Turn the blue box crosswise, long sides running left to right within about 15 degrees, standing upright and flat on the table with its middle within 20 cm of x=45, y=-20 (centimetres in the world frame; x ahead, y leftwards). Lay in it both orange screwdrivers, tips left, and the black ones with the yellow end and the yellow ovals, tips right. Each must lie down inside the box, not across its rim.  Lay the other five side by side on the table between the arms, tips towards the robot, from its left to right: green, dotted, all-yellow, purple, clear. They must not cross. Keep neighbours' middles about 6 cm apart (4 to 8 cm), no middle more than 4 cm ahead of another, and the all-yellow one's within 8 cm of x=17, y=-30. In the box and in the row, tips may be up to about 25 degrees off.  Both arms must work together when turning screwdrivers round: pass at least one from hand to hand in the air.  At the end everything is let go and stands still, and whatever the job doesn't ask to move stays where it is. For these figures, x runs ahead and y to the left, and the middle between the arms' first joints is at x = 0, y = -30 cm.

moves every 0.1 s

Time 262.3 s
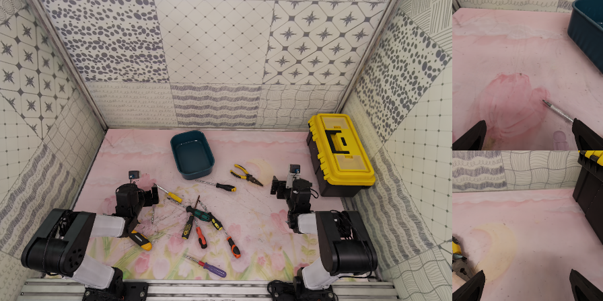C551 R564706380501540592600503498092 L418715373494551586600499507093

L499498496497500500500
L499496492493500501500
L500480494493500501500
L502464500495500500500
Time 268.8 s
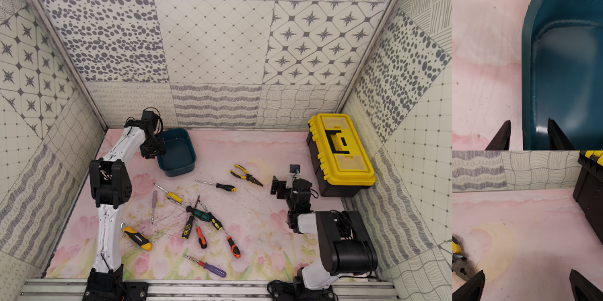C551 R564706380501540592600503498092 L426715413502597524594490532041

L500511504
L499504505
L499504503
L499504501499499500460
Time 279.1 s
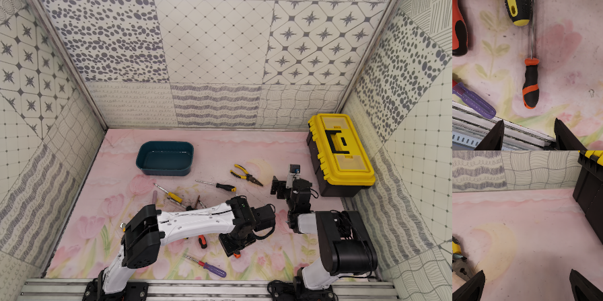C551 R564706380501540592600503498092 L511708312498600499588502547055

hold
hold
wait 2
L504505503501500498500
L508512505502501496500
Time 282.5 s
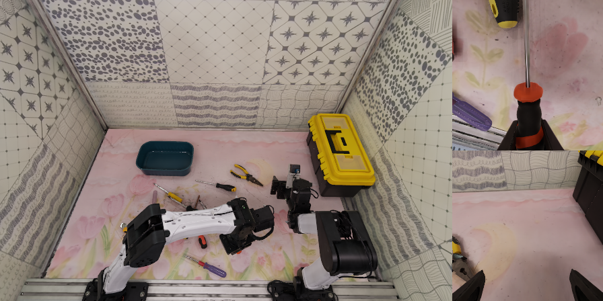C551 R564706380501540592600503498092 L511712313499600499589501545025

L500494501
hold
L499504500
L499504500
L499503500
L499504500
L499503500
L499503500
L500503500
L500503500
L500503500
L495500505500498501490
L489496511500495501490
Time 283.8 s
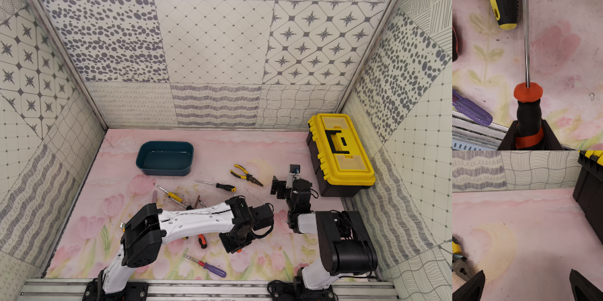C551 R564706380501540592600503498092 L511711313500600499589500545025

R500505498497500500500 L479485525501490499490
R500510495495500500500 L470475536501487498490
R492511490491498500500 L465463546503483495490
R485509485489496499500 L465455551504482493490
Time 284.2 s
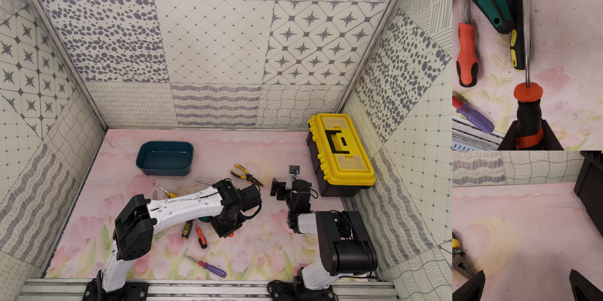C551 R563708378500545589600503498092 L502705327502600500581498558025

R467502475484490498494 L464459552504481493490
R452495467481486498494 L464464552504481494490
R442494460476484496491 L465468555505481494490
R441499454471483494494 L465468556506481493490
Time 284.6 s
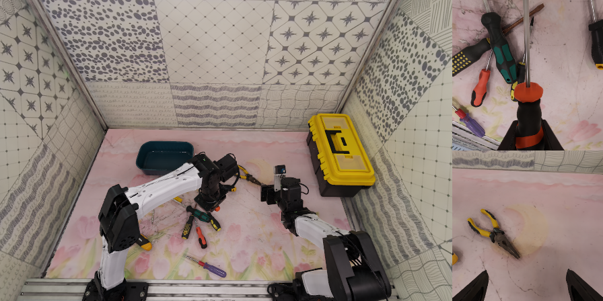C551 R546704370485557581599503516084 L490697346506600504566493575025

R443509449467484491491 L465470558507481493490
R447514445466485488494 L465472559508481493490
R450515443467486486491 L465476560509481493490
R452515444468486484494 L465483560508480494490
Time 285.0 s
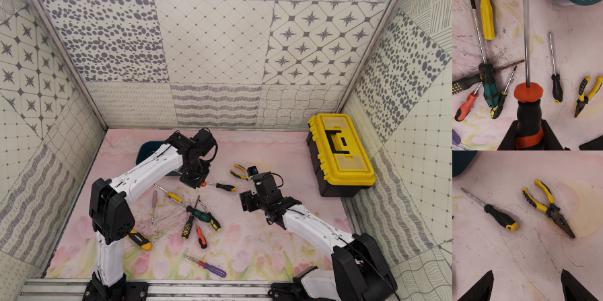C551 R523703358475577558593502537073 L477690366511599513547483587025

R453516446469486482491 L466492562508480495490
R454515448471486481494 L468499566508479495490
R453513452475487482492 L467509565507480496490
R453511456478487483495 L467513566508479497490
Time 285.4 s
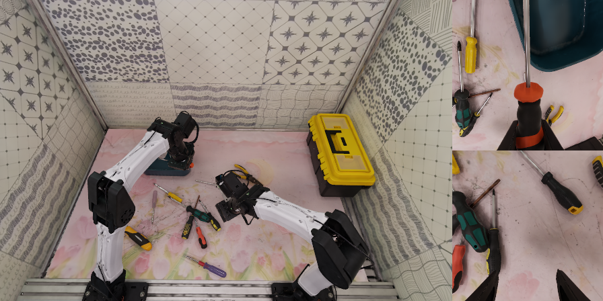C551 R502706345478592532584501554063 L463690385511597521525477594025

R465509465483490486495 L467516563508480498490
R475507473487493489500 L468517562508480498490
R493505482491497491500 L476521550506484499490
R502503488494499494500 L482524539503487500490
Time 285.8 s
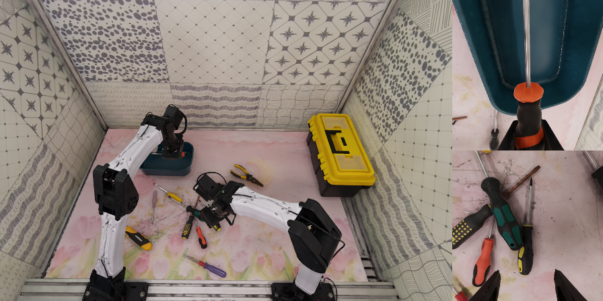C551 R492707339483596521579501561059 L452696401507596526507473596025

R506502491496500495500 L492533523498492502490
R506501492497500496500 L499540514494496503490
R504501494498500497500 L503548508492498503490
R503500494498500497500 L503552507491499504490
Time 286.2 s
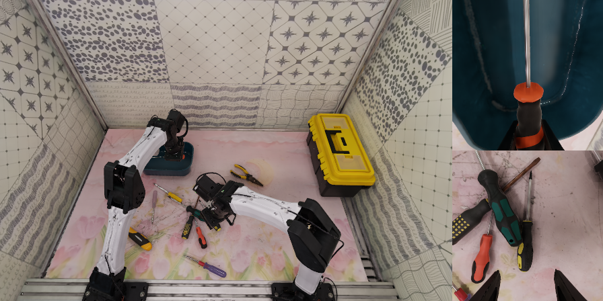C551 R493708338485597519579500561059 L451707405504598522503478598025

R502500495 L502548505492499503490
R501500497 L502541505494499502490
L501527502497499502490
L501516502
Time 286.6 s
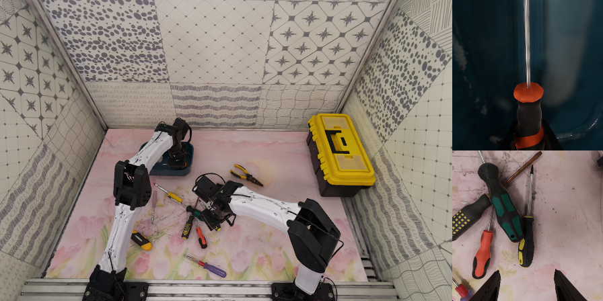C551 R493707337487598518579500561059 L451722405501599512504488599025

L501507504
L501506503
L501504503
L501504503
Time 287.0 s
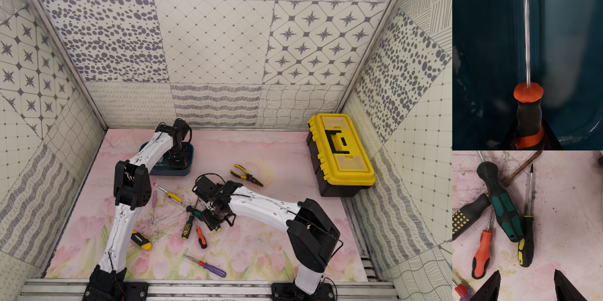C551 R493708336487598517579500561059 L451723405501599512504487599025

L500504502
L500503502
L500503501500499501522
L501501501500499500522
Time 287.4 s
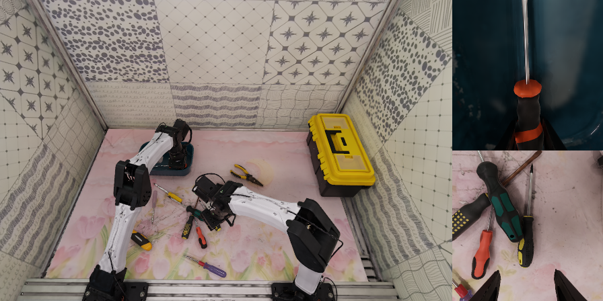C551 R493708337487598517579500561059 L451723406501599513503487599037

L501501501500500500517
hold
hold
hold
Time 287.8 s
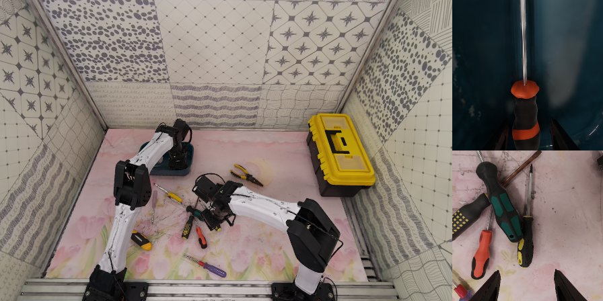C551 R493708337487598518579499561059 L451723406500599513503487599046

R495505502502502502500 L501492501501500500500
R491510504503505504500 L501484501502500499500
R493525501502507503493 L500465501506500498500
R498539497500508501493 L500447501509500497500
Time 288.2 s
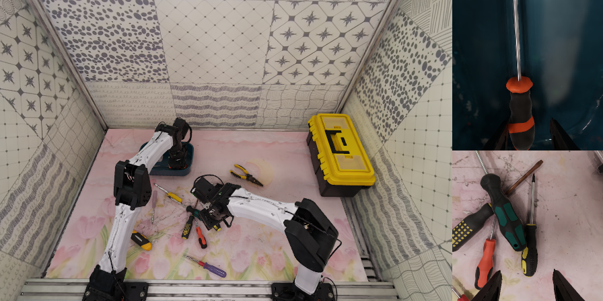C551 R491711337485597521581500558055 L451721407501599515503485599046

R505546495498506498500 L500435501511500497500
R506543495498504498500 L500428501512500497500
R504529498 L500444499509500497500
R503519499 L499463496506500498500
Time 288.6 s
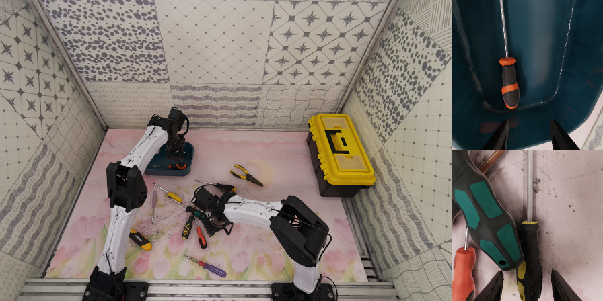C551 R492722336488598518583499555053 L451706408504597524502476597046

R501510500 L498479493
R502507500 L498486494
R504507499 L499487496
R505507497 L499485497
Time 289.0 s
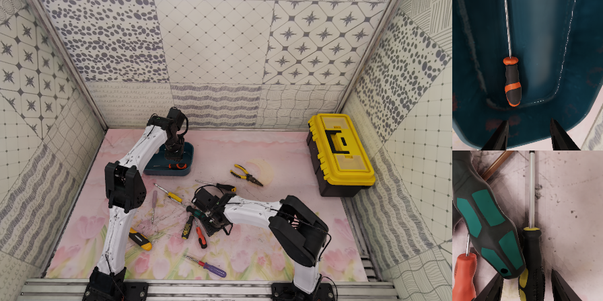C551 R491723336486597520584500555053 L451705407504597524502476597046

R506507497 L500485497
R507508496 L499485497
R507507496499501497460 L500486497
R506504497499501498460 L500489498
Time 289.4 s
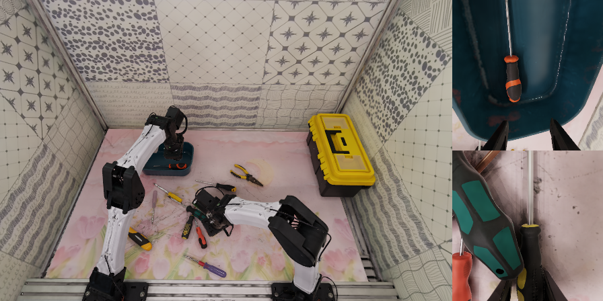C551 R492724336487597520584500555029 L451702406504597525502475597046

R508499499499500497477 L500495499
R512496499498500497488
R518486503498500497488 L500504500
R523476506498500497488 L501504500
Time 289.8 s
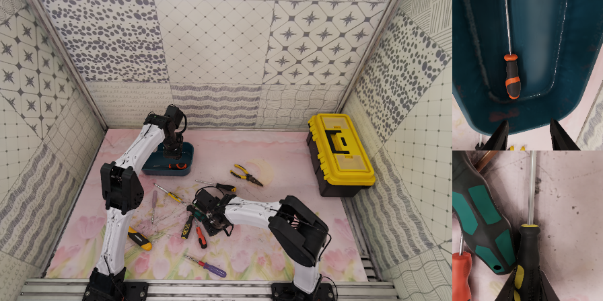C551 R493724336488597519584500555024 L451701406504596526502474597046

R526467510 L501504501
R522458514500500500490 L500503501
R512459514502498503490 L500503501
R506463511502497504490 L501503501
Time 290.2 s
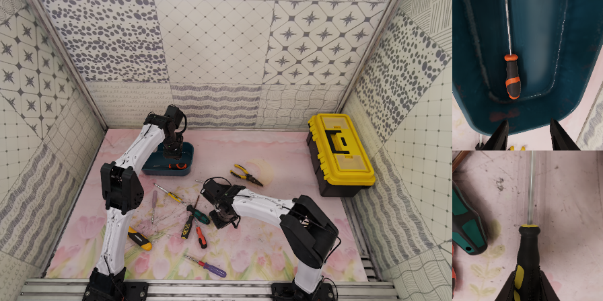C551 R500718339492598518585497552024 L451701406504596526502474597046

R503474505502497504490 L501503501
R500480502501497503490 L501503501
R499483501501498504490 L500503501
R498484502501498504490 L500503501
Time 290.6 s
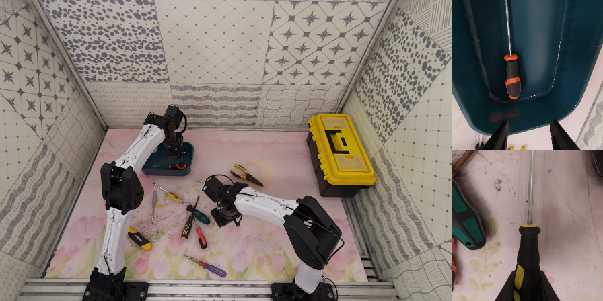C551 R501716340492598518584497554024 L451701406504596526502474596046

R497483502501498504490 L500503501
R497483503501499504490 L501503500
R497485503502499504490 L501503500
R497489503501499503490 L501503500
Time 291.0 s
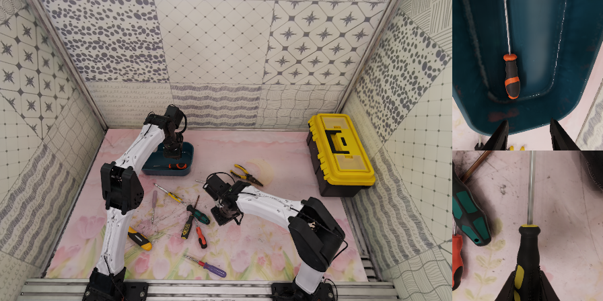C551 R501712340489598519584499554024 L451701406504596526502474596046

R499495501 L500503500
L500503500
L500502500
hold
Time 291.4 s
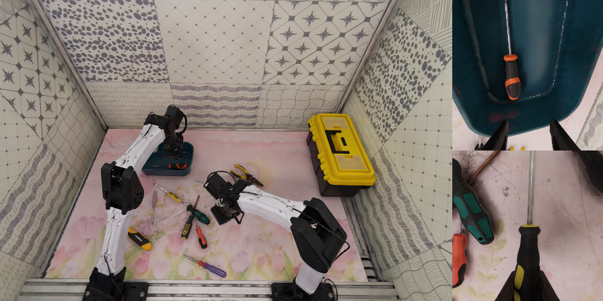C551 R501711341488597519583500555024 L451701406504596526502474597046

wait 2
L500498500
L500498500
L500498500
L500498500
R497498501498502505490 L505488502506504499500
R494495502496504509490 L510479503513507498500
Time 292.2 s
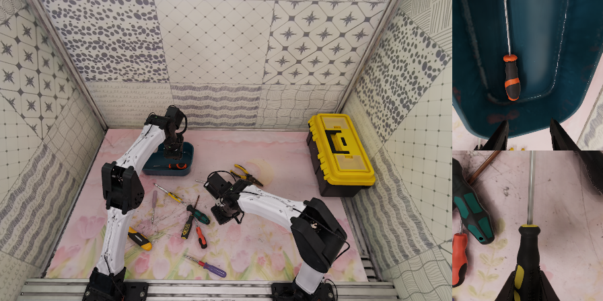C551 R501711341487598517584502555024 L451703407504596526502474596046

R488486504490507521490 L515462489520516498500
R482477505486509532490 L521438477528523497500
R476466506484511542490 L527420469536531493500
R471460504483511549490 L531415469542535490500
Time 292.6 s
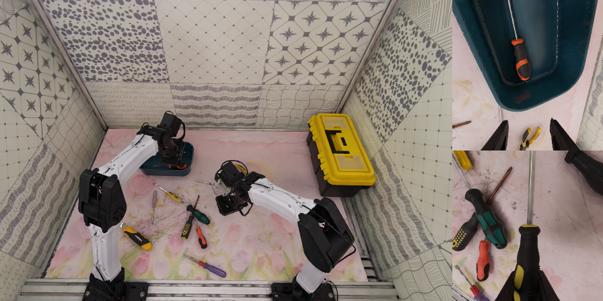C551 R499705345462592509585531542024 L455692394514590540520458588046

R470461496482509551490 L532430465542538487500
R471463491480508552490 L534445462541540486500
R472462490482507552490 L537459459540542482500
R473457492484506552490 L540464456540544479500
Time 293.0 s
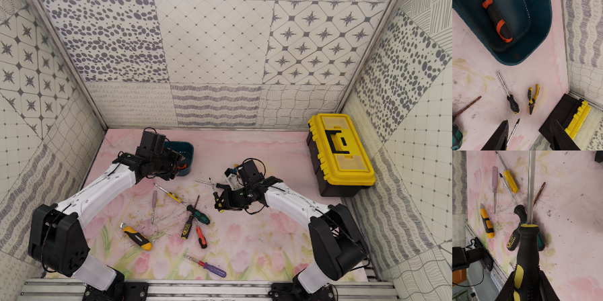C551 R494699344426567503566572521024 L461682378543571555538430561046

R477462492487505543490 L541472453540545474505
R482468492488503534490 L541477450539545471505
R487474494493501523490 L538487449536543468500
R492479497497499515490 L536492448534542466500
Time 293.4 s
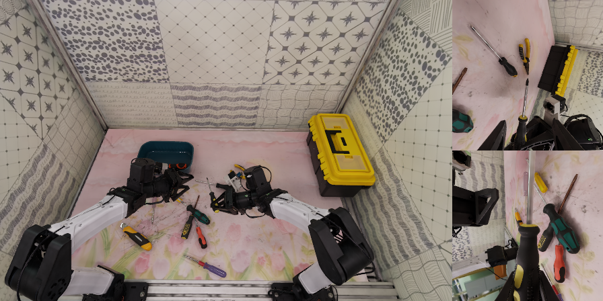C551 R490694342410544501544589506024 L471688360578544544534411530050

R495483498501499510490 L529492456527535470500
R497487498502498507490 L522492465520528476500
R498490497502498505490 L513481479517518483500
R498493496501498504490 L507476488515511488500
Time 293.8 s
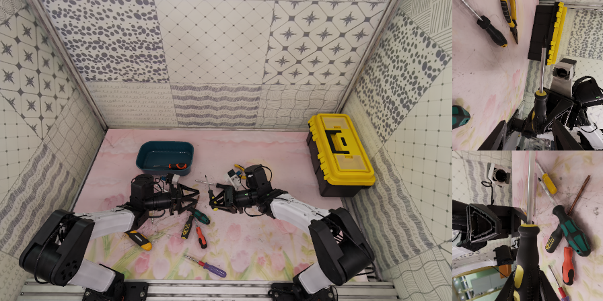C551 R490691342408540501540591506024 L476693351593525527521404517050

R499495497501499503490 L503476493513506492500
R500498497 L501483494510504494500
R500499498 L500488494507503496500
L499491494506503497500
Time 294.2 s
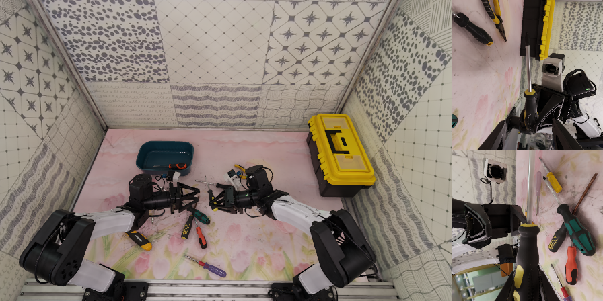C551 R489690341407537500537592507024 L477689350595518524516402509050

L499493496505502498500
L499493498504501498500
L499495499503500499500
L499496499
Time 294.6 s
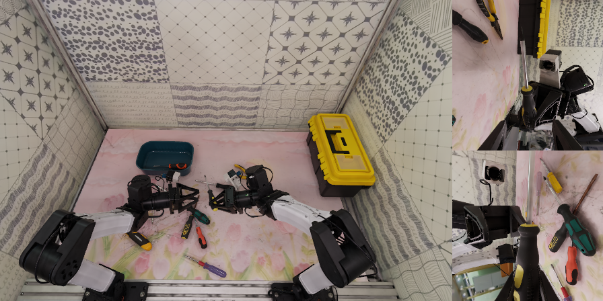C551 R489690341407537500537592507024 L477687349596515523514401506050

L499497500
hold
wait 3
L505501502501500500500
L510501504502500499500
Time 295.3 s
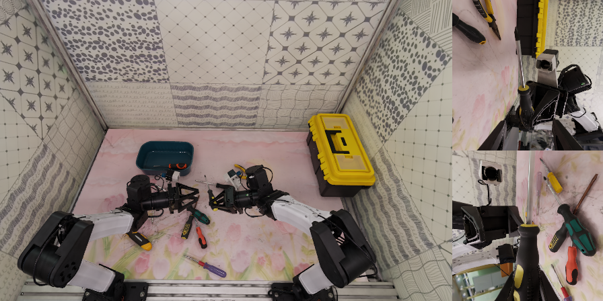C551 R489690341407537501537592507024 L477686349596514524514401504050

L521505507501500500500
L531511511
L536511514
L535506517500497500500
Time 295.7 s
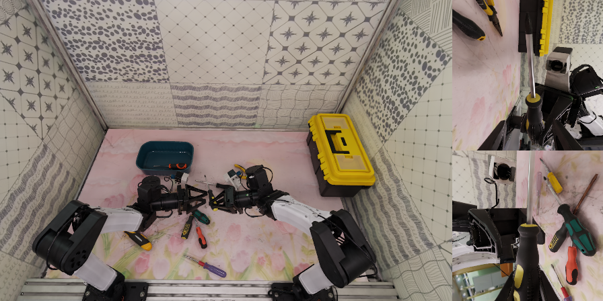C551 R489690341407537501537592507024 L484690349596516521515401505050

L526501517501496499500
L519499515501496499500
L511499512501496499500
L507499510500497499500
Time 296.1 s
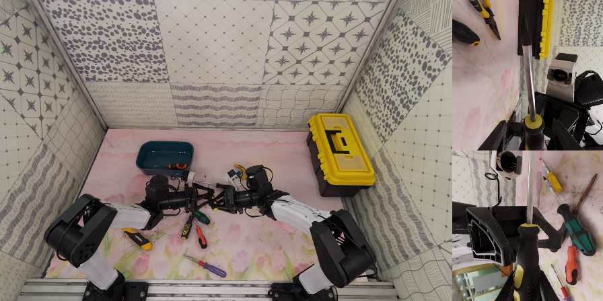C551 R489690341407537501537592507024 L490691351596516523515401505050

L506499508
L506500507
L506501506
L506501506
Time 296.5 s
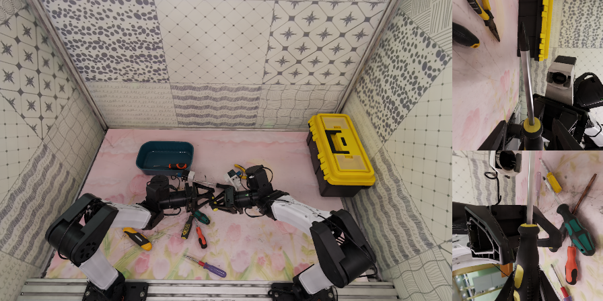C551 R489690341407538501538592507024 L491691352596515524514401505050

L505500504500499500460
L503499503501499500460
L501499501501500500474
L500502500501500501490
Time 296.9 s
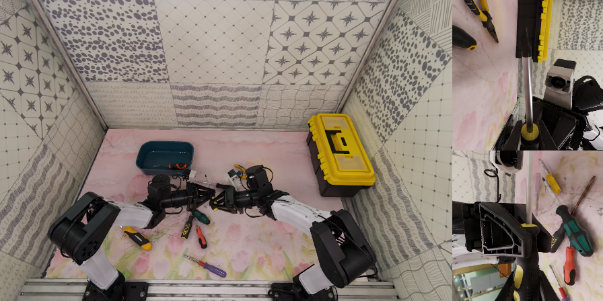C551 R490690342408538501538592509024 L492691353596514525513401507017

L500502499502500501490
L500502499502500501491
L500502499
L500502499
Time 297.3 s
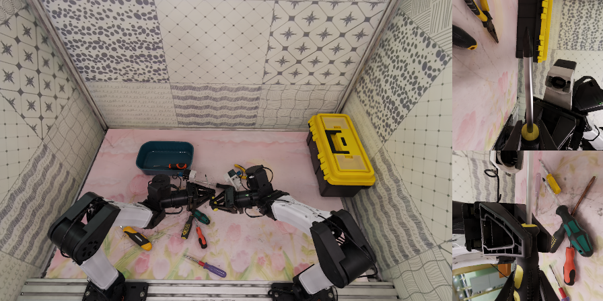C551 R490690342408538501538592509024 L492691353596514525513401507017

L500502499
L500502499
L500502499
L500502499
L500502499
L500502499
L500502499
R500501499498500500527 L500502499
